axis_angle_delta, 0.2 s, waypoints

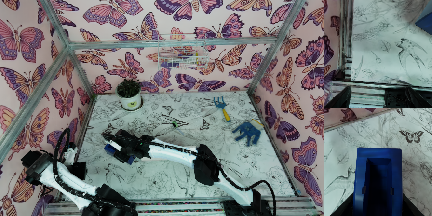R 254 292 108, 30 61 -74, 91 -41 4, 59. L 129 446 166, 33 3 -94, 8 -100 0, 79. Camera -121 65 889, 64 0 -77, -2 -100 -2

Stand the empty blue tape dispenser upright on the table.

right position: -0.5 1.5 -0.3; rotation: 0.79 0.23 0.57 4.3; gripper: 5.0
left position: 0.0 0.0 0.0; rotation: -0.98 -0.17 -0.10 0.5; gripper: 8.0
